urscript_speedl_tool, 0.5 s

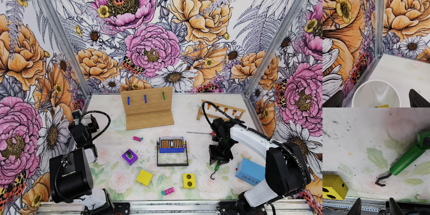R 267 805 328, -16 95 -26, 98 14 -11, 34. L -403 708 523, -39 14 91, 92 0 39, 81. Camera 880, 0 76 65, 100 0 0

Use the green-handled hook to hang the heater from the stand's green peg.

speedl(in_tool([0.042, 0.035, -0.008, 0.08, -0.04, 0.60]), a=5) # right
rq_move(162) # right
speedl(in_tool([0.000, 0.000, 0.000, 0.00, 0.00, 0.00]), a=5) # left
rq_move(34) # left
